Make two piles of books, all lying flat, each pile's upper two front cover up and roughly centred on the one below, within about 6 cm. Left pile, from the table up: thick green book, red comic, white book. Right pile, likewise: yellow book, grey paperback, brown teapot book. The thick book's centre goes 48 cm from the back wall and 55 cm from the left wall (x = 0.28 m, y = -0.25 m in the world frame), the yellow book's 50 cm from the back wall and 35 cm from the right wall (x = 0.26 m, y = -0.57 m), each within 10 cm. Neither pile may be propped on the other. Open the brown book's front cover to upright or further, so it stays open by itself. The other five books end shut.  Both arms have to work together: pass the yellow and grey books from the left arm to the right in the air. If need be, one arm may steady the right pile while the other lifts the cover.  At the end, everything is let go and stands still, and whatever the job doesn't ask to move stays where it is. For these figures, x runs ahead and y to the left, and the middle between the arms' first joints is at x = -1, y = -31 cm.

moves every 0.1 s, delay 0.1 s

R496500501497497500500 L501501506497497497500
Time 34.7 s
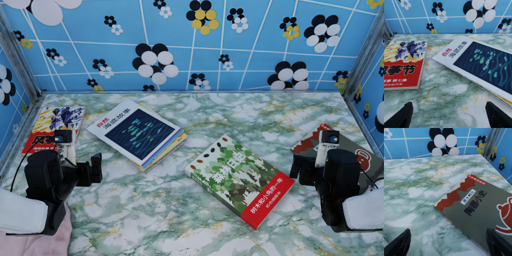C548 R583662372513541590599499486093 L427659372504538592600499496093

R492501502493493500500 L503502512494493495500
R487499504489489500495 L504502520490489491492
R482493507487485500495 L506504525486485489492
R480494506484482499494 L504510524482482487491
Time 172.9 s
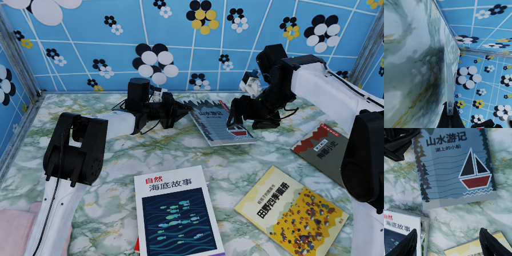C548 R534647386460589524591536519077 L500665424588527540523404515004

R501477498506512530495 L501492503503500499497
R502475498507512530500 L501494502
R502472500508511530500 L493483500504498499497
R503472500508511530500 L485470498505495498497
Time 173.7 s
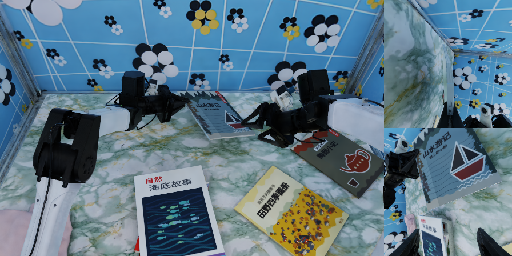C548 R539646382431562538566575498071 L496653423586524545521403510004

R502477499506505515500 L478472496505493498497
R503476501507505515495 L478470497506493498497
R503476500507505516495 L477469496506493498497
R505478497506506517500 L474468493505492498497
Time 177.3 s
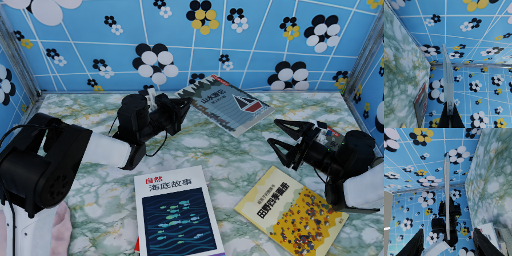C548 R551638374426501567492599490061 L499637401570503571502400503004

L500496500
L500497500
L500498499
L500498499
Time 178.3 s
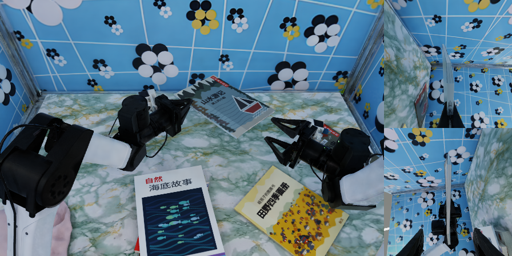C548 R548639378425501566492599489061 L499636401570503572501400502004

R490501522
R492502518
R492502515
R490502514
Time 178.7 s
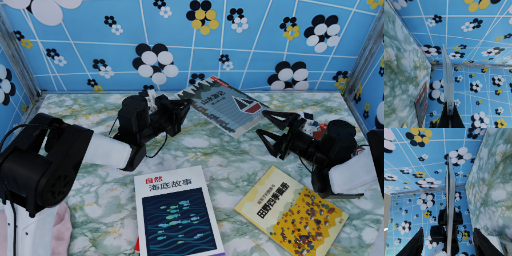C548 R544639384425500567492599490061 L499637401570503572501400502004

R490502513
R492501512
R494502510
R495502510499501500494
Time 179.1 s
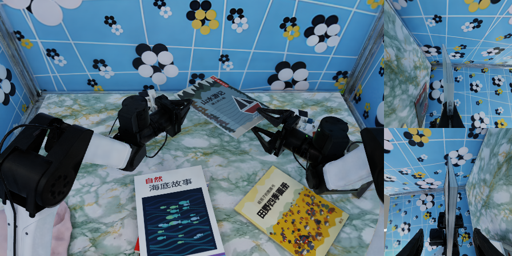C548 R542639386426501567492599490061 L499637401570503572501400502004

R494502510499500500494
R493502509
R494501508499500500475
R496501506499500500475
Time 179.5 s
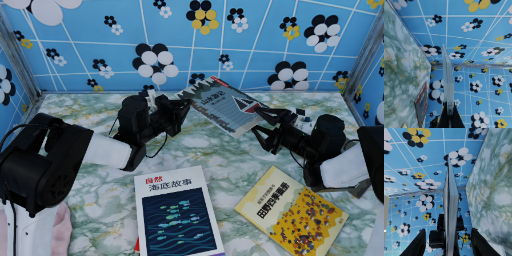C548 R540639388426501567492599490044 L499637401570503572501400502004

R497502506499500500460
R498501505499500500469
R498501505499500500484
R498501505
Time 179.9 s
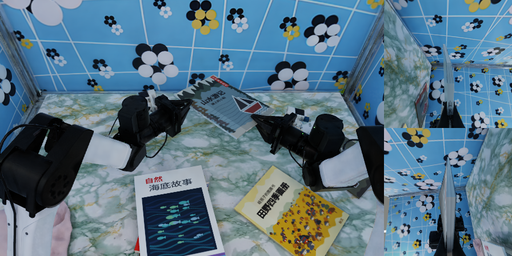C548 R540639388426501567492599490004 L499637401570503572502400503004

R498501504
R498501503
R499501502 L501498500
R500501502 L502498499
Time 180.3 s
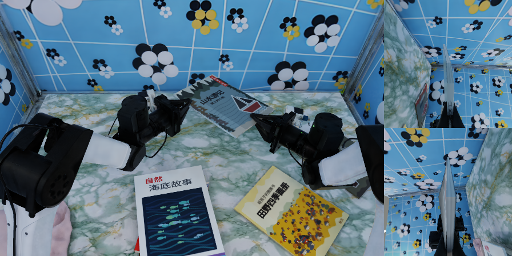C548 R540639389425501566492599489004 L499637402569503572502400503004

R500502502 L502499499
R500501501 L502498499
L502498499
L502498499
L502498499
L502498499
L502498499501500499522
L501498499501500499522
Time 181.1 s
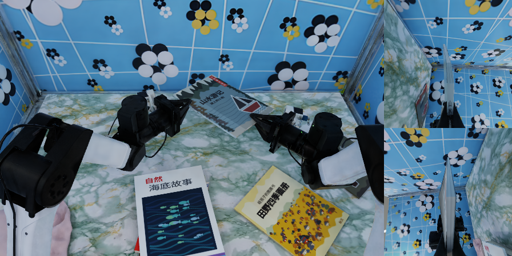C548 R539640389426502567492599489004 L499637402569503573501400503008

L500499498501500500540
R502496498 L496504499500500501525
R501495498503498500497 L486507490499500501519
R500493497504498500497 L476512482497500502506
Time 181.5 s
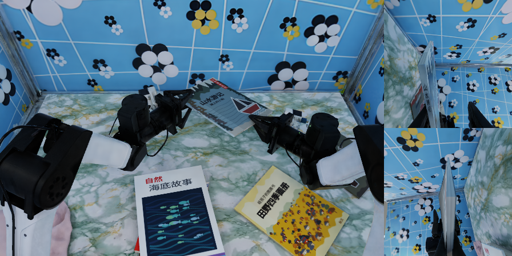C548 R539641390427504568492599486004 L500633400570499572499400499051

R509493490502497496497 L467513475497499502500
R517493483500497493497 L463514474496499502500
R528493474498496490497 L477525491494498505500
R532488468498495488497 L496535506491499507500
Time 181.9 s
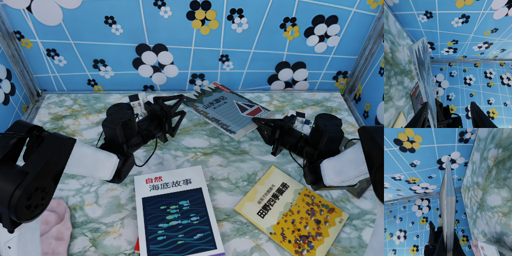C548 R543643388428508569495598483004 L493630391571497571498400498054

R521488473499494491497 L505537512490499507500
R515494473497493491497 L513548518488499510500
R513501472495493492497 L520563521484499513500
R512503471494493493497 L521571524482499515500
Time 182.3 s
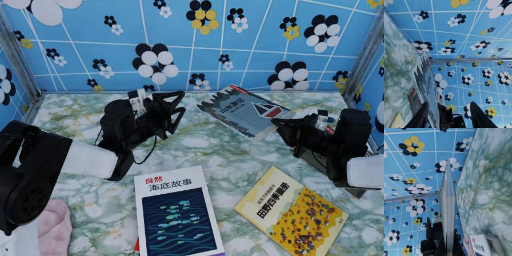C548 R553640382429518568507598481004 L497629393572497569499400497054

R515499472495494493497 L521576524480498517500
R514498472496493493497 L519577525480497518500
R507498477497493496497 L511568520483497515500
R505494480498493497497 L509570517483497515500
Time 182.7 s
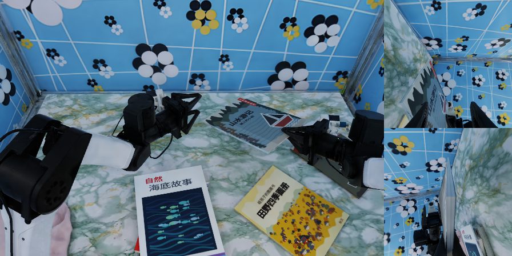C548 R560642376431528566515596475004 L507636398574508567507400505054

R506490480499493496497 L510574518482497516505
R511486478499493495497 L516577523482497518505
R508483483501493497497 L510571517484497516500
R505484483501493498497 L507571512483497516500
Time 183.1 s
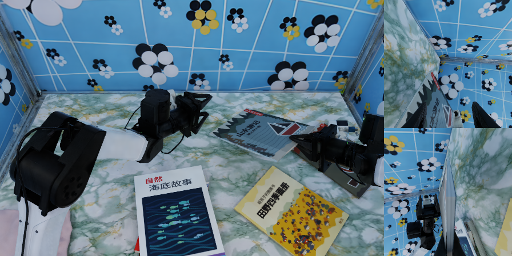C548 R565643373432535565521594472004 L513642403573516566512401510058

R506488478499492497497 L505573512483497516500
R512487473497492496497 L510574517483497517500
R519484470497493494497 L505570512485498515500
R519484467497492494497 L496567505486497514500
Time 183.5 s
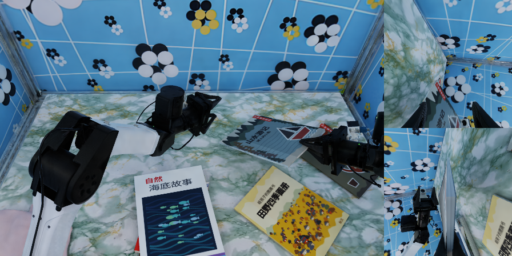C548 R572642369435543562530590468004 L520648407573524564519403516058

R515489459497492496497 L488561502487497512500
R512493453497492499497 L487555503489497511500
R503498447500493504497 L487553503490497510500
R496499446504494509497 L487551504490497510500
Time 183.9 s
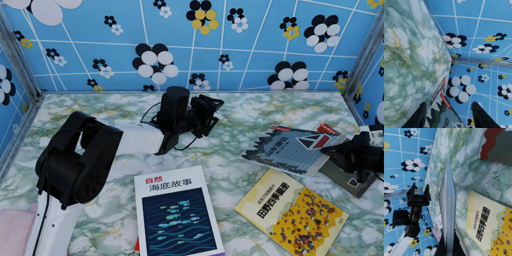C548 R581643360438551559538586466004 L520651407572528563521404518058

R489498449507495512497 L489547503491497509500
R483500449508496516497 L492534501493498507500
R482499452511497518497 L493516502496498503500
R482494462511498517497 L496501503
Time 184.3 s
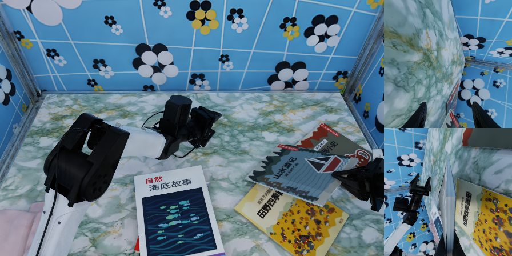C548 R584649344437548560536587468004 L519664406568540561529408528058

R482491467511498517497 L497495503
R483489470512499517497 L499495502
R484490470511501519497 L500496501
R484491471509502520497 L501496500
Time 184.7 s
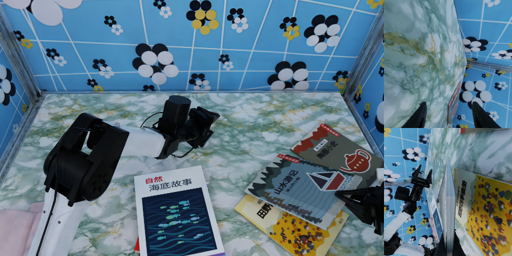C548 R584653334434541563533591475004 L518664406568540562529408528058

R483487474509502519497 L501496500
R485485477509503518497 L501496500
R486488482507505516497 L501496500
R487492486504505515497 L501496500
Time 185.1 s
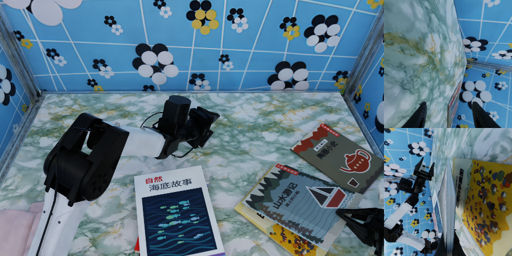C548 R583657327430533564528594482004 L518664406568540562529408528058

R488501492501505512497 L501497500
R490510495497505511497 L501497500
R491513498495505509497 L501497500
R493514499494505508497 L501498500
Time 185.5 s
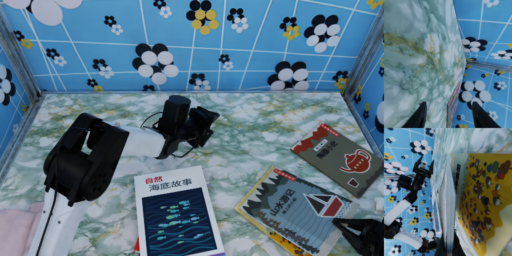C548 R581662325430530565526595483004 L518663407568539562528408528058

R495509499495504506497
R497506499497503504497
R496507501496501500526
R494509502495500498526
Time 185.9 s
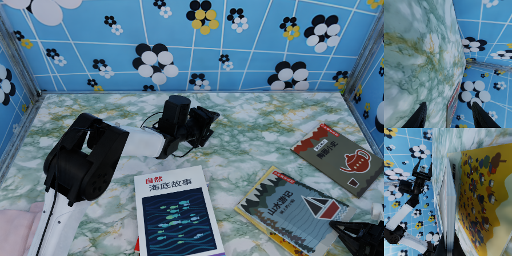C548 R581664325432531567523595480011 L518663407568539562528408528058

R491512503492501497534
R488510501489502500517
R490510499488504503514
R493509497489504505505
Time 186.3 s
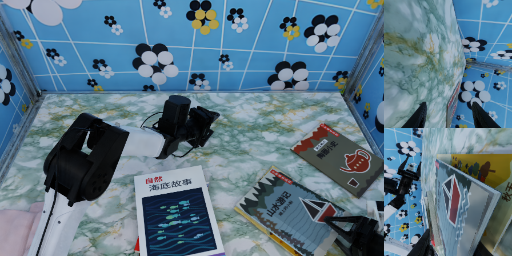C548 R580670327435542564536590478047 L518663407568539562528408528058

R499505490489504506500
R502500484490503506500
R500497485492503507500
R498495484493501508500
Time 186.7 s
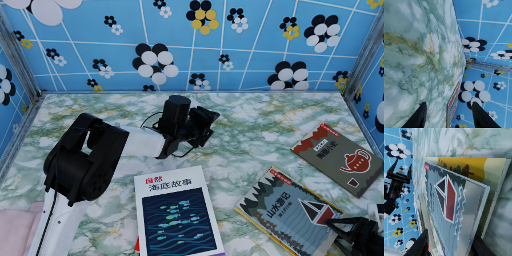C548 R584672325440547564538588471049 L518663407568539562528408528058

R495495483495500509500
R495495483495500509500
R494494483495499508500
R492492485496498509500
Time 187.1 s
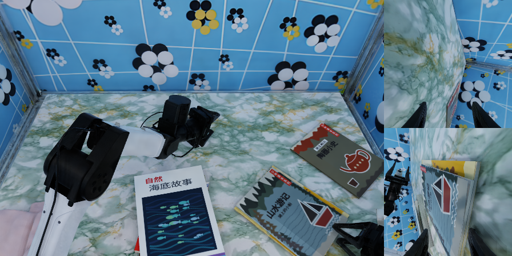C548 R587673323441549564539587470049 L518663407568539562528408527058

R491491486496499510500
R490490486496499511500
R489489487496500512500
R487489490496500512500
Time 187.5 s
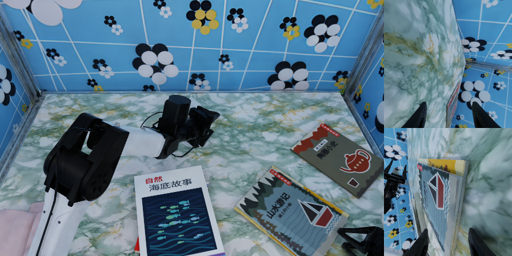C548 R590674320441550563541586470049 L518663407568539562528408527058

R485489492496500512500
R484488494497500512500
R484488495497501512500
R485488495497501513500
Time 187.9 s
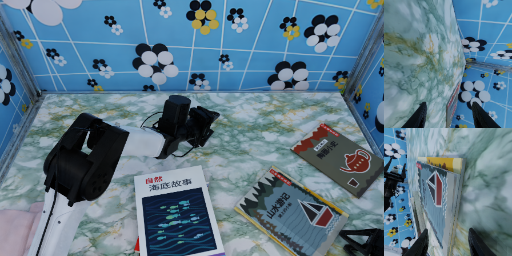C548 R590674319440550562542586471049 L518663407568539562528408527058

R485488495496502513500
R486489495497502512500
R489490497497502510500
R490491498498501508500
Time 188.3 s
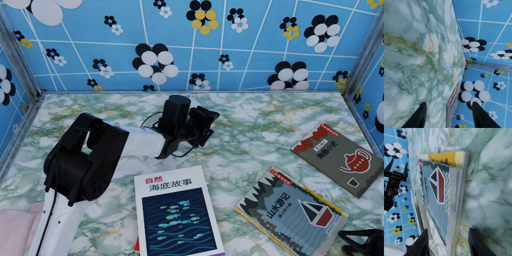C548 R588673319438549562538587469049 L518663407568539562528408527058

R492493498499501507500
R495495499499501505500
R497497500
R499499501
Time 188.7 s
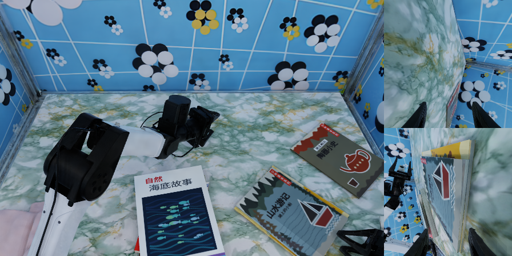C548 R586671318436546561532589467049 L518663407568539562528408527058

hold
hold
hold
hold
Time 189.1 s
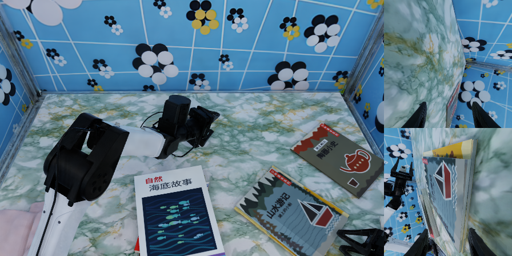C548 R586671318436545562532589467049 L518663407568539562528408527058

R506489494
R512478489
R515474496498499496500
R512475504496495491500
R510483517493493486500
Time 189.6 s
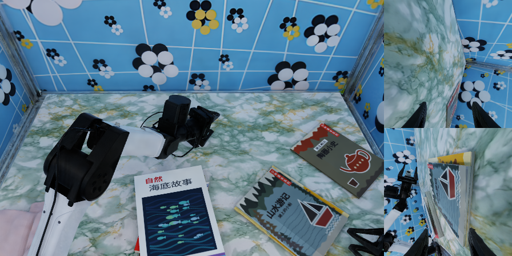C548 R591664318438546564533589467049 L518663407568539562528408527058

R513490525489494484500
R520497532487497482500
R528503538487499478500
R528505530489502481500
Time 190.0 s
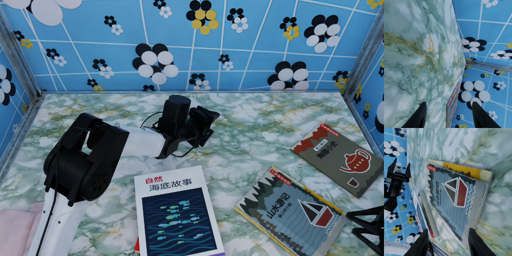C548 R592661327440560553548580464049 L518663407568539562528408527058

R531506533490503479505
R534506536490503477505
R532503534493501478500
R535506537494501477500
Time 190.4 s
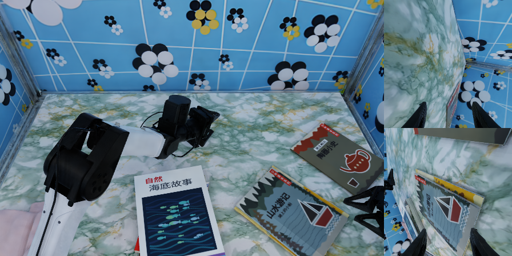C548 R596662337449573545561568459054 L518663407568539562528408527058

R537512537492502476500
R533511530494502479500
R536506534495501477500
R541501536495501475500
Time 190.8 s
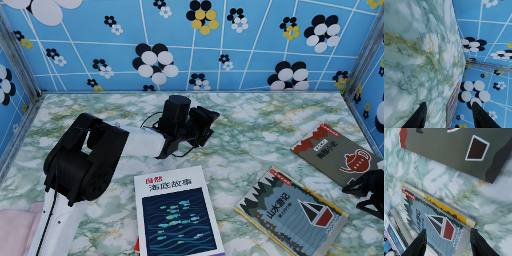C548 R601666344459583537570555455054 L518663407568539562528408527058

R538499532496501478500
R539500535496500477500
R541502533495500476500
R539502532495500477500
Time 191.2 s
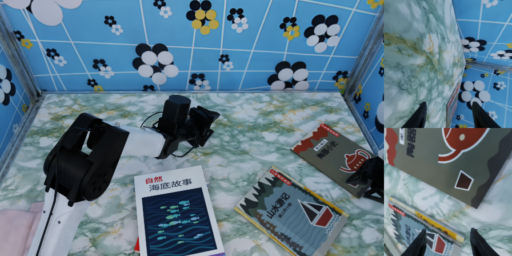C548 R609667353472591530579539453054 L518663407568539562528408527058

R539503531496500478506
R539503527496500479506
R539503526497500480500
R535502524498500482500
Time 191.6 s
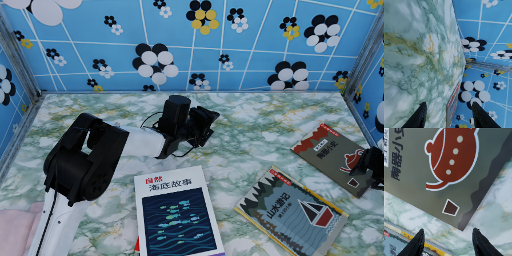C548 R615669359483596524584527453059 L518663407568539562528408527058

R531499519499500485500
R530496516500500487500
R528494514501500488500
R526494512502500490500
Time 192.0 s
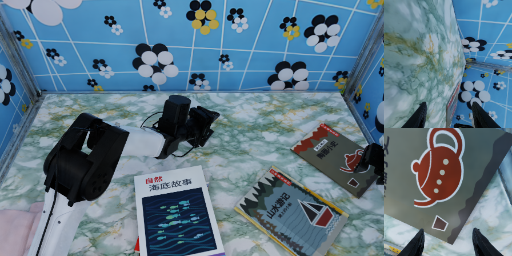C548 R621671363491597521587518453059 L518663407568539562528408527058

R524494512502500490500
R524495512502500491500
R525495512502500490500
R524495511502500491500
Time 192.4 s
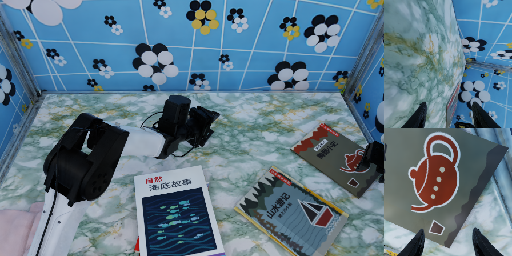C548 R623671364493598520587516453059 L518663407568539562528408527058

R521494509502500491500
R519493509502500492500
R517493509503500492500
R517493509503500492500
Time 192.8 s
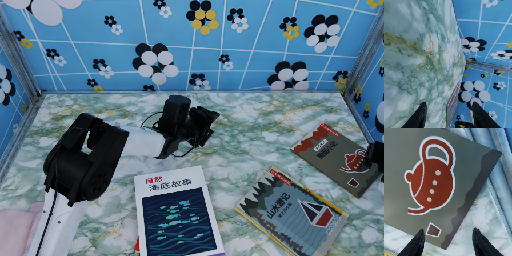C548 R624671364493598519587515454059 L518663407568539562528408527058

R517494509503500492500
R516494509503500493500
R512496508503500495500
R507498505502500497500
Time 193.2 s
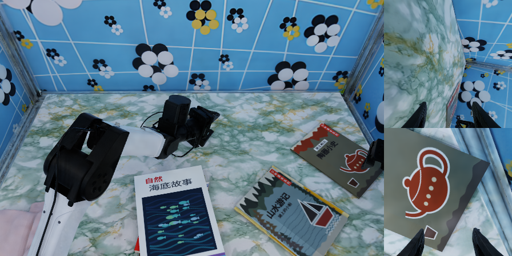C548 R627670366499598521588511454059 L518663407568539562528408527058

R502501502
hold
hold
hold
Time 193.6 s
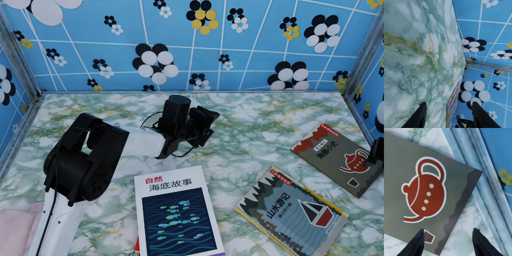C548 R628670367501598522588510454059 L518663407568539562528408527058

R498501499
R498501499
R498501499
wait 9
R503511501
R507521503
R507527504
R507526502
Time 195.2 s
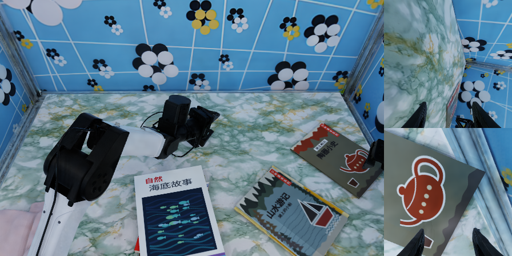C548 R629675367499598520588510454059 L518663407568539562528408527058

R505521496498500499500
R504517492496500499500
R501513496497500499500
R498513499498499500500
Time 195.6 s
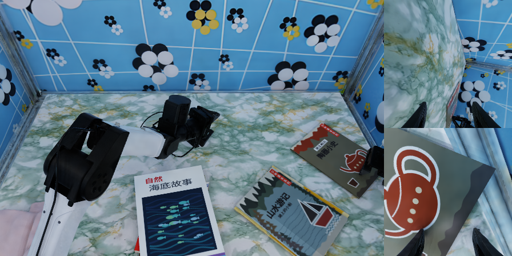C548 R628678366499598519588510453059 L518663407568539562528408527058

R494512504
R491512509499499501500
R482511517500497502500
R472511525501495503500
R463512532501494503500
R457512534500494504500
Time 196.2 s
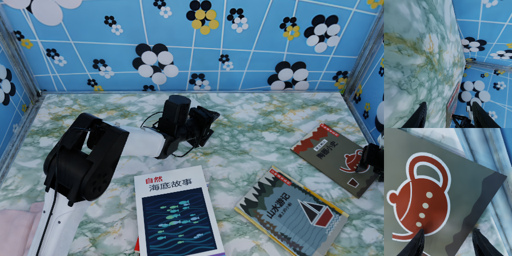C548 R626678370500598519589509456060 L518663407568539562528408527058

R464512526500495504500
R461512525499495505500
R458513524498495505500
R463513520498496505500
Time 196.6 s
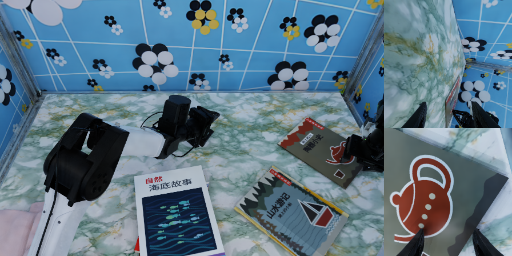C548 R617678379500598521592509461060 L518663407568539562528408527058

R457513521498495505500
R454513520497494505500
R461513516497495505500
R457514517497494505495
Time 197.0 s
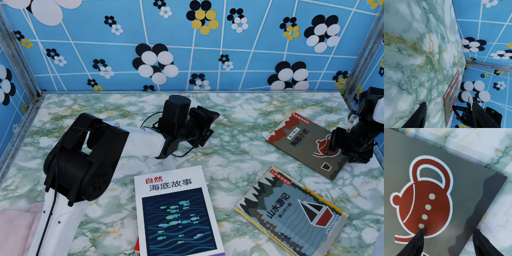C548 R609678386499598522593509465060 L518663407568539562528408527058

R454514517496494505495
R460514513496495505500
R455514515496494505500
R452515514495494505500
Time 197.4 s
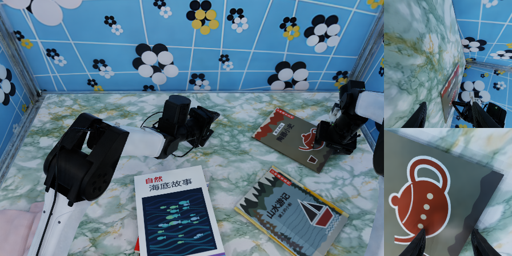C548 R600678393498597522595509469056 L518663407568539562528408527058

R459515511495495505500
R454515512495494505500
R451516512495494505500
R458516508495495505500
